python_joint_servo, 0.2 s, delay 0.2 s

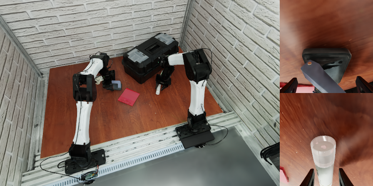R joints 5 112 72 -50 -17 32, 337 -227 25, -5 29 -96, -47 -85 -23, 37. L joints -22 146 130 -69 15 -94, 459 74 32, -2 -27 -96, 95 -31 7, 88. Camera -274 96 877, 57 -17 -80, -29 -96 0
right.servo_j([0.089, 1.962, 1.255, -0.876, -0.294, 0.567])
right.gripper.move(0.037)
left.servo_j([-0.381, 2.554, 2.274, -1.206, 0.257, -1.640])
left.gripper.move(0.088)

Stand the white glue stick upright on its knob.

right.servo_j([0.101, 1.967, 1.234, -0.849, -0.295, 0.581])
right.gripper.move(0.000)
left.servo_j([-0.394, 2.570, 2.224, -1.131, 0.250, -1.660])
left.gripper.move(0.089)
